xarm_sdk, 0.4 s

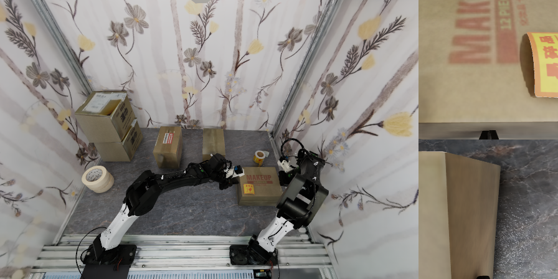R 294 -471 101, 16 25 -96, 6 -97 -25, 0. L 300 -250 95, 1 -83 -55, -100 -1 -1, 0. Camera -111 -86 883, 67 -2 -75, 0 -100 3
right.set_servo_cartesian([294.3, -471.4, 101.2, -165.6, -9.5, 0.9])
right.set_gripper_position(0)
left.set_servo_cartesian([299.6, -250.3, 94.9, -179.5, -56.4, -89.9])
left.set_gripper_position(0)

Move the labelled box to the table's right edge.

right.set_servo_cartesian([294.0, -484.4, 107.9, -169.1, -8.9, 0.7])
left.set_servo_cartesian([288.9, -230.7, 96.5, -180.8, -55.5, -89.9])
